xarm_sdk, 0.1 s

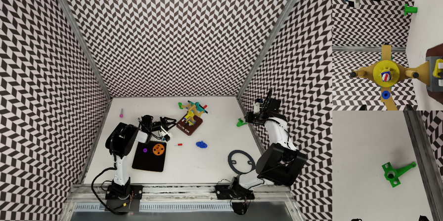R 377 -457 181, 60 -11 -79, -20 -98 -1, 50. L 370 17 148, 25 -97 -1, -3 1 -100, 34. Camera -120 56 881, 63 1 -78, 0 -100 -2
right.set_servo_cartesian([376.6, -456.8, 181.0, -179.2, -37.5, -12.0])
right.set_gripper_position(468)
left.set_servo_cartesian([370.3, 16.9, 147.9, -90.8, -1.9, -165.5])
left.set_gripper_position(316)

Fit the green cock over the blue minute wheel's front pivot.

right.set_servo_cartesian([404.0, -464.8, 163.6, -182.3, -27.7, -0.3])
left.set_servo_cartesian([370.3, 16.9, 148.2, -90.8, -1.8, -165.6])
left.set_gripper_position(311)
